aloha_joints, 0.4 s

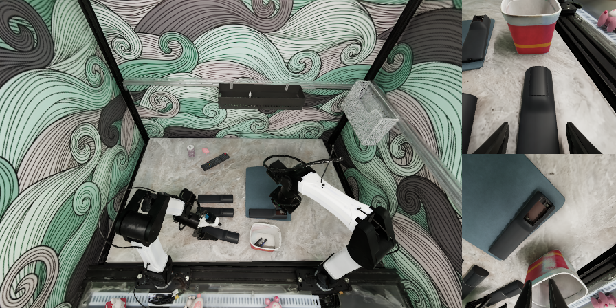R joints 33 92 76 -74 -1 79, 231 -149 138, -2 1 -100, -73 -69 1, 18. L joints -12 100 33 -24 61 91, 174 112 29, -21 -86 -47, -97 23 1, 57. Camera -119 64 901, 64 -1 -77, 1 -100 2
[-0.214, 1.752, 0.575, -0.426, 1.067, 1.591, 0.60, 0.571, 1.614, 1.323, -1.294, -0.022, 1.387, 0.19]

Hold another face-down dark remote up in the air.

[-0.218, 1.820, 0.541, -0.307, 1.063, 1.587, 0.59, 0.571, 1.614, 1.323, -1.294, -0.022, 1.387, 0.19]
